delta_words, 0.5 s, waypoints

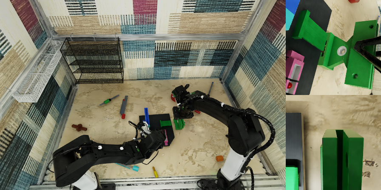R 205 779 505, -2 97 26, 100 0 9, 50. L 90 752 389, 48 48 73, 47 -84 25, 23. Camera 872, -1 76 65, 100 1 0

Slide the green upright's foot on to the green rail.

R right 1 tipaway 0 close 44 L right 1 tipaway 0 close 1
